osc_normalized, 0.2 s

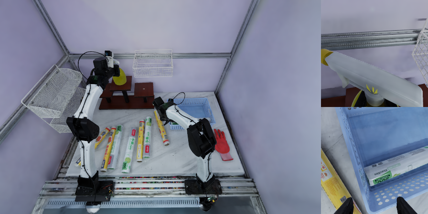R 398 -142 126, 43 -28 -86, -28 -95 17, 55. L 642 218 373, 95 -12 -30, -13 -99 0, 20. Camera -119 -71 884, 63 0 -78, -1 -100 -1

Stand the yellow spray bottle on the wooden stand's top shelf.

[-0.013, 0.121, -0.045, -0.044, 0.016, 0.228, -0.22, 0.000, 0.000, 0.000, 0.000, 0.000, 0.000, 1.00]
